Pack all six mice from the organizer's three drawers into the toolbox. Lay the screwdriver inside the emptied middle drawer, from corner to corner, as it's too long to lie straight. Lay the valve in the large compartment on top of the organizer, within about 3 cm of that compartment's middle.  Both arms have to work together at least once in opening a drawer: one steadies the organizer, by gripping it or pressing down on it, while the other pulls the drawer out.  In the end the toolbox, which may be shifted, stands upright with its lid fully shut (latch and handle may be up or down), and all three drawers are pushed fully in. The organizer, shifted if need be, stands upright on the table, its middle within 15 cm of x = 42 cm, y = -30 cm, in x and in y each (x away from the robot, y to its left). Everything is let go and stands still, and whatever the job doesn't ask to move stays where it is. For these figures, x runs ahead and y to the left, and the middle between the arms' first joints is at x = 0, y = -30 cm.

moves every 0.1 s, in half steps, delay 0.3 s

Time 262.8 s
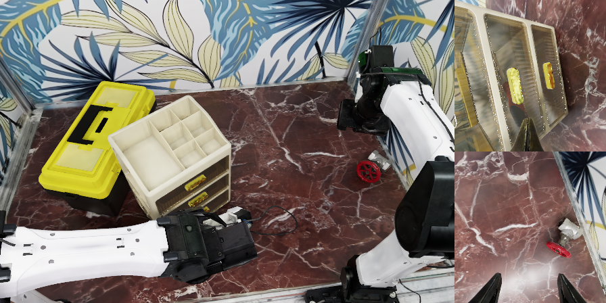C554 R585651380521592533594491467065 L475657322493568573530571436000

R571566494480548486500 L411488468466482444500
R550558490483536486500 L413488486468470446500
R530536485489524491500 L423494505476460449500
R519524488491516493500 L436496515480458449500
R513520489493510495500 L451500527487458452500
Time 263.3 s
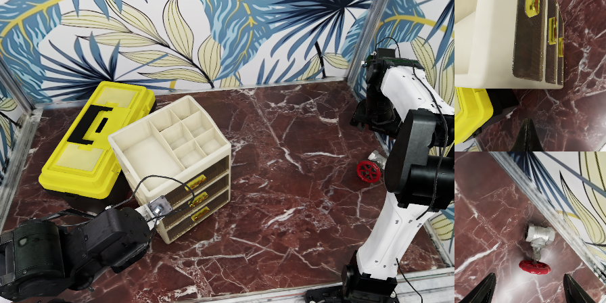C554 R600662384536593512577478440072 L451647316513573568562548437000

R511518491492508497500 L457496537496456451500
R511518491492506497500 L460490554508458449500
R511518491492506497500 L458482570520456448500
R509516493492504497500 L459476580530464451500
R505510494494504499500 L466468589537474456500
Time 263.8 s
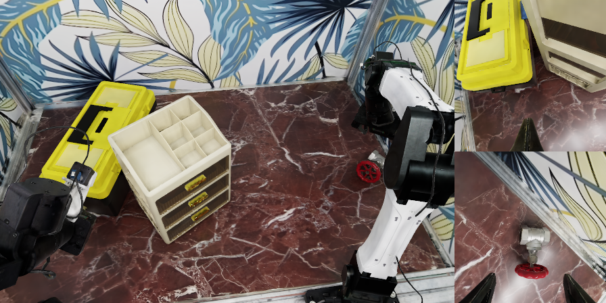C554 R602664384539592509573476436072 L426644321497573569593527475000

R502504496 L482466585536490466500
L497466580535502472500
L521472565527514479500
L534478552520520484500
L541478543517522488500
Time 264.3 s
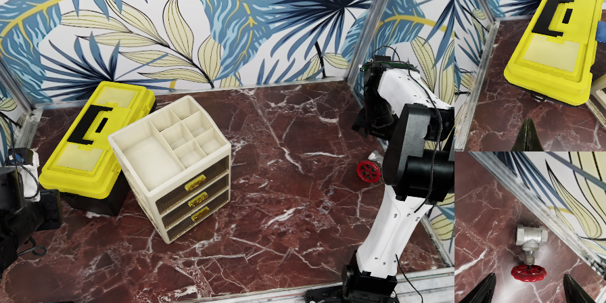C554 R603666383540592505571473435072 L407643329480565573598510517000

L540482539513522489500
L536486534511520489500
L536488534511520489500
L535488530511520491500
L530488522509516491500
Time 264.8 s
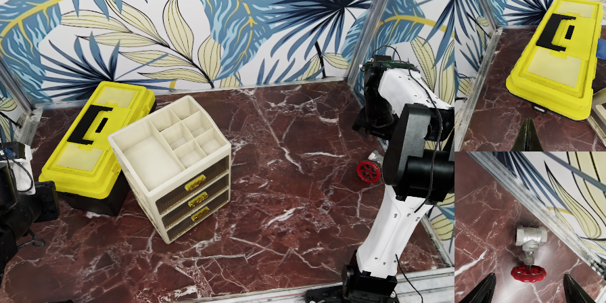C554 R604666383540592505571473435072 L406642332481561577598506519000

L520488514507512495500
L511492507504506496500
L506496503
hold
hold
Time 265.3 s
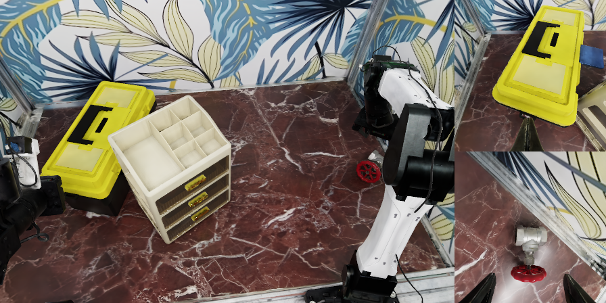C554 R604666383540592505571473435072 L411641336490559580599501512000

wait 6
R511520495502502498500
R519540488504504498500
R522558484
R518558486
R508546499508500497500
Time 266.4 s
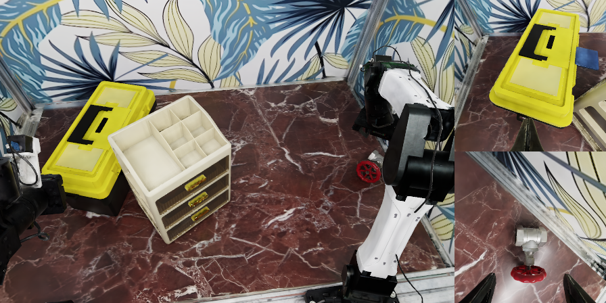C554 R604667383540592505571473435072 L411640337491558581599500511000

R504544504508498497500
R502542502508498497500
R502540502506498497500
R502540500506498497500
R504538500
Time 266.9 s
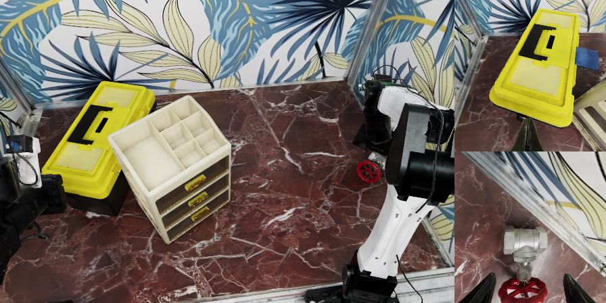C554 R607678379540592503569472433072 L411640337491558581599500511000

R502540498
R504540496
R502542496
R503544492
R503536494
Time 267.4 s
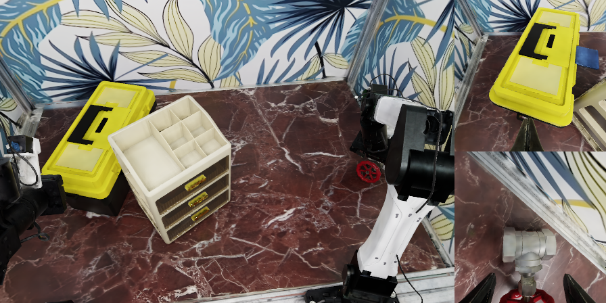C554 R607684378540591506569474433072 L411640337491559581599500511000

R503526494
R502518496498498500460
R501516494498498500460
R501516492496500500460
R497520490496500502466
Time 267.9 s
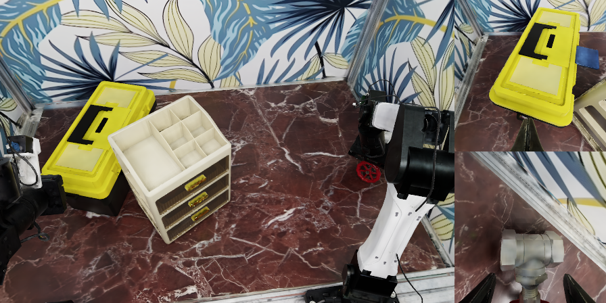C554 R607688378541591507569474432063 L411640337491559581599500511000

R493526487494500503474
R494526485494500503475
R494526485494500503475
R493524487494500503476
R494526485494500503490
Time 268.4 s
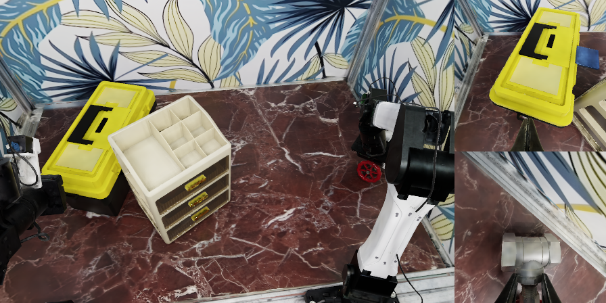C554 R608687379542590508569474432026 L411640337491559581599500511000

R494524485494500503490
R494526485494500503490
R494526485494500503490
R494526485494500503490
R494526485494500503490
R494524485494500503490
R494524485494500503490
R494526485494500503490
R494526485494500503490
R494526485494500503490
R494526485494500503490
R494524485494500503490
R488520483494500503490
R484516478494500503490
R475514469494500503490
R470514462494500503490
R465514456491502505490
R457514451489500505490
R455514451489500507490
R455514451489500507490
R464514460489502507490
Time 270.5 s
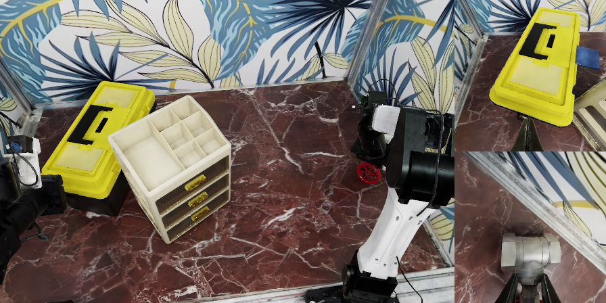C554 R607687378544589510568475431025 L411640337491559581599500511000

R472514467489502507490
R475514471491502507522
R477514471491502509522
R477514471491500509519
R483502486495500506500
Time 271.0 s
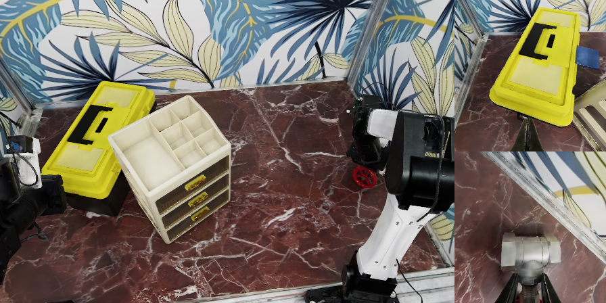C554 R603687375544589510568474432026 L411640337491559581599500511000

R487500494
R490498497
R494494499502500514500
R498490504505502525500
R501486506508504533500
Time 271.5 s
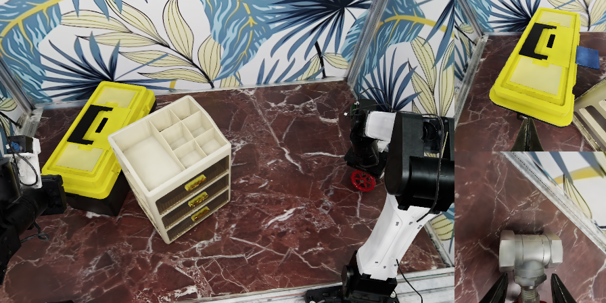C554 R601688371543590505568472432046 L411640337491559581599500511000

R504480515510504537500
R506472521514504538500
R507466527516502536500
R511464529517500530500
R514462534517500526500
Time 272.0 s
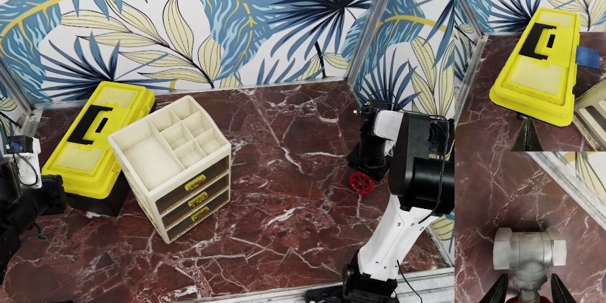C554 R599689368525597503569484429046 L411640337491559581599500511000

R516468534517498514500
R518472532513496506500
R519478528512494497500
R523480529511496493500
R529480531511496491500
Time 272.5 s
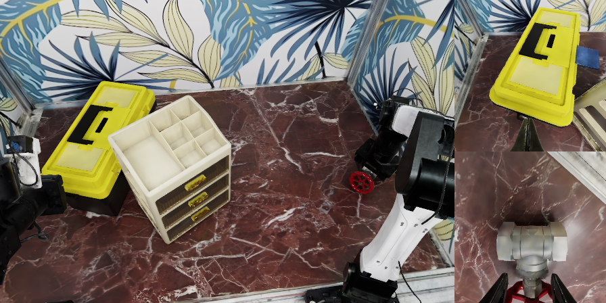C554 R598687369504600506567502426046 L411640337491559581599500511000

R531480532511496489500
R527482527511498491500
R518490516507498493500
R513496510503500494500
R509498507
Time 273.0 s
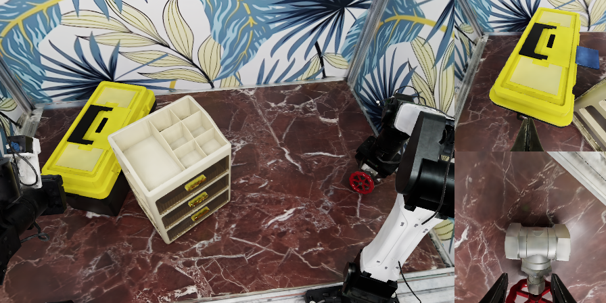C554 R599685371503600509569504427046 L411640337491559581599500511000

R507498507
R504502502
hold
hold
hold
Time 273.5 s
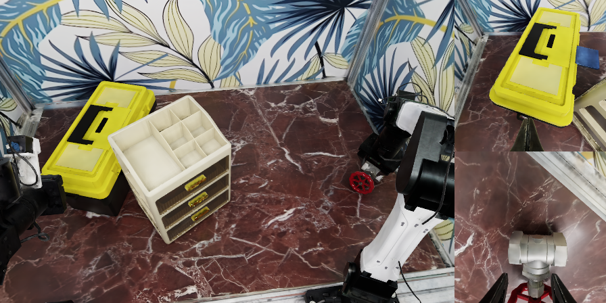C554 R600684372505599510569504428046 L411640337491559581599500511000

hold
R495508489500498502500
R494514481
R491524477
R491528475
R489536477
R489544477496498504500
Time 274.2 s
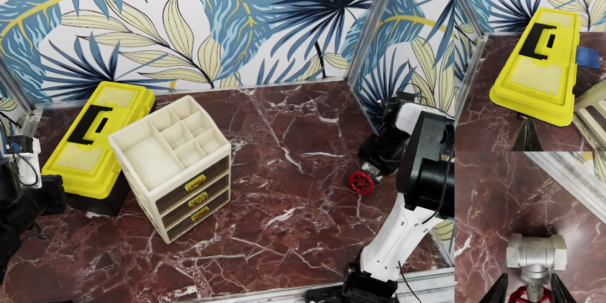C554 R601685372506599511569504428046 L411640337491559581599500511000

R489542477493498505500
R489542477491498505500
R489542477491498505460
R489542475491498505460
R482540478493498509474
